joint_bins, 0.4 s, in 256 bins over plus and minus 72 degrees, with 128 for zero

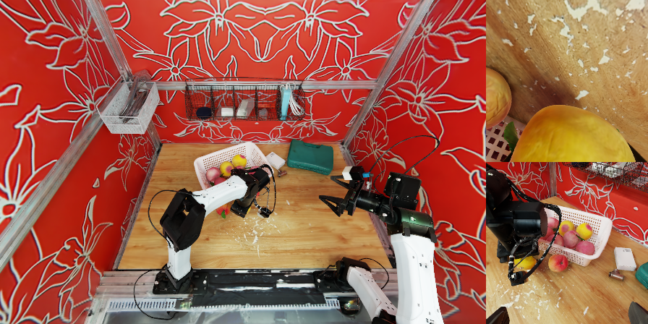R joints -14 46 60 -54 -59 -35, 212 -210 327, 60 74 -31, 78 -63 0, 88. L joints -46 107 83 -63 -13 73, 274 74 87, 19 12 -98, -88 46 -11, 68. Camera -132 74 869, 65 -1 -76, -1 -100 0

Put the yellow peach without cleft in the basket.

128 128 128 128 128 128 227 147 133 166 103 132 119 68
